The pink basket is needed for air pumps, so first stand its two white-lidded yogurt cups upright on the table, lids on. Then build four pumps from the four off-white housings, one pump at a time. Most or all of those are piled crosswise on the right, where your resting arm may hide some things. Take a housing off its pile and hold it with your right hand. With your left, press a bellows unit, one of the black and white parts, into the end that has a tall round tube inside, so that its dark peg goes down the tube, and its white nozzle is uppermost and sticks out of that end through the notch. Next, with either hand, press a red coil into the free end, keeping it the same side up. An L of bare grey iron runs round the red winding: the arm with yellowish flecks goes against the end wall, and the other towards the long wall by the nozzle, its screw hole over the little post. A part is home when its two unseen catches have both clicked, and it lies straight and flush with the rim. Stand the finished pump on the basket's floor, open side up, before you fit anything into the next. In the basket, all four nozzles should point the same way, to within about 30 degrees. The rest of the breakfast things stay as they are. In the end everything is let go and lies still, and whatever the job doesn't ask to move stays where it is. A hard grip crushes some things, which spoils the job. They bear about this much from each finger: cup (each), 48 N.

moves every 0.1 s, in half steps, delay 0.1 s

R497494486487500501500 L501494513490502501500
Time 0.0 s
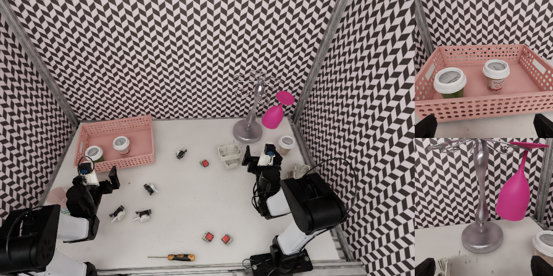C550 R552678386506499600600506494094 L399689372490515598599497510093

R493490474475502503500 L503490525482502503500
R487474439445504505500 L504474560456506505500
R478480412413506506500 L507470585434510510500
R478502386378510505500 L512496603404516512500
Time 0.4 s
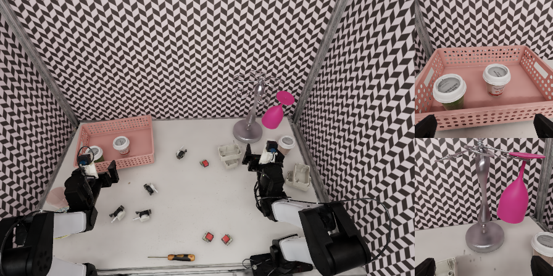C550 R550669382505503600599509495094 L398683379491521597600499510093

R478532353344514502500 L518542595381522511500
R481534319324516500500 L520598587360528510500
R485510283315520500500 L523624582347532508500
R497494279329522497500 L525620564356536505500
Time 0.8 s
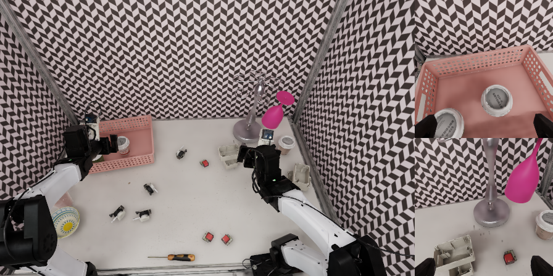C550 R545666379503533595599511493094 L398674399494546589600506504093

R508494281341522492500 L529608547369538501500
R519506301366520490500 L528602508391532499500
R526512327393518488500 L526600471410526496500
R532518361422514488500 L525596435431518496500
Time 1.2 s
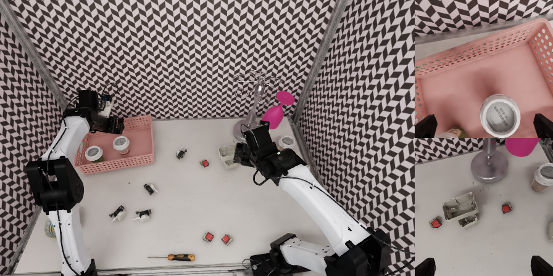C550 R540660366504575566599508485094 L399684420501582557599507488093

R532526402448510488500 L523578420449512494500
R526528438468508491500 L517542440470510495500
R513514465483504494500 L514520466483508496500
R507506481491502496500 L512508477491506496500
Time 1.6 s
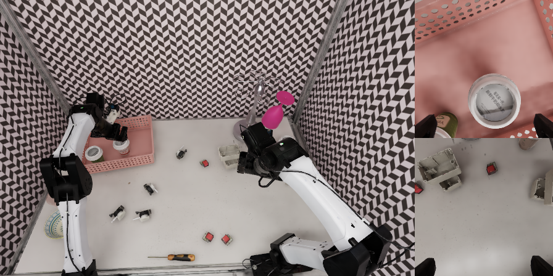C550 R543662354509588546598501480094 L400694413504593537598503483093

R503504488495502497500 L512504482492504497500
R503500492 L511504483492504497500
L510500485495504497500
L510500488495504497500
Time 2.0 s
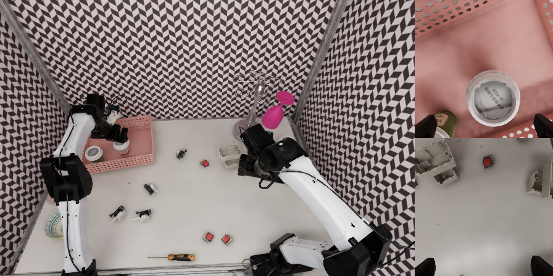C550 R544663352511590542598498479094 L401695412505594535598502482093

R501496503 L508498491
R500496504 L506496494
R500498504 L504494498
L500494500
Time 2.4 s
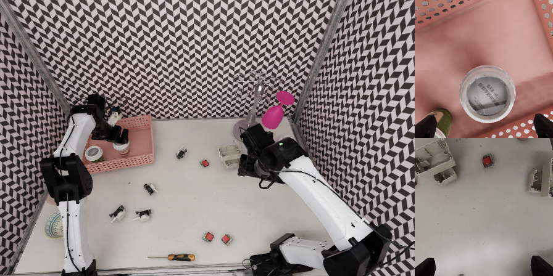C550 R544663352511590542598498478094 L402696410506594532598500480093

L499492502
L499492502
L499494502
L499494502
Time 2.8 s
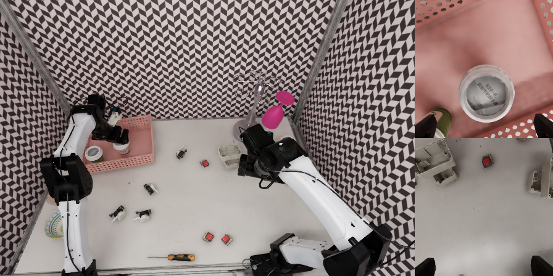C550 R544662352511590542598498478094 L402696410507594532598500480093

L499494502
L499494502
L499494502
L499496502
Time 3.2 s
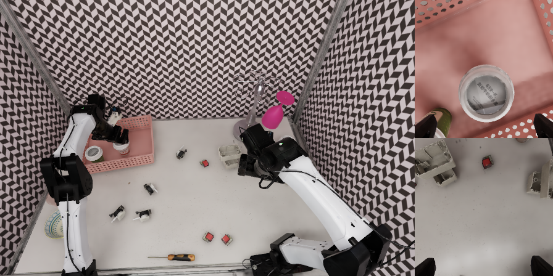C550 R544662352511590542598498478094 L402696410507594532598500480093

hold
hold
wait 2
L505506515510502499500
L510512525518502497500
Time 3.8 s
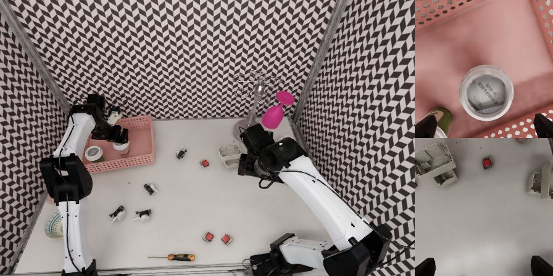C550 R544662352511590543598498478094 L402695410507594533598500480093

L510528528518502497500
L509536534517502496500
L506536535514502497500
L505536529508500498500
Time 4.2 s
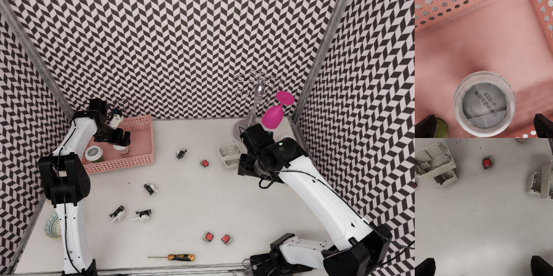C550 R544662352511590543598498478094 L403699411507593537598500479093

L505538522
L504544517
L505546508
L504542505
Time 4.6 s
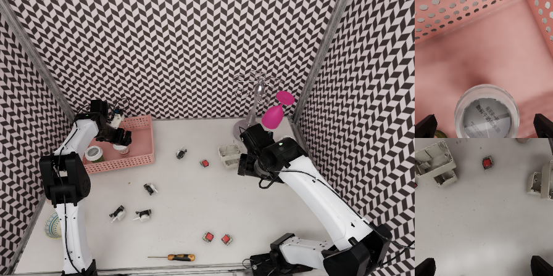C550 R544662352511590543598498478094 L403701415508590542598502479093

L502536504
L503534502
L503536502
L503536502
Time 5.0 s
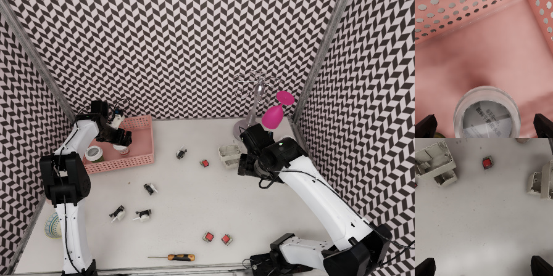C550 R544662352511590543598498478094 L403702415508590543598502479093

L503536499
L503532499
L501522498
L501508498
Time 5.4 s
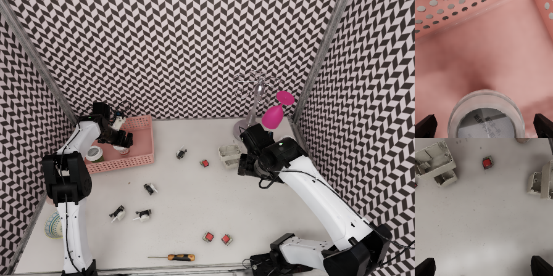C550 R544662352511590543598498478094 L403705415508591541598501479093

hold
hold
hold
hold
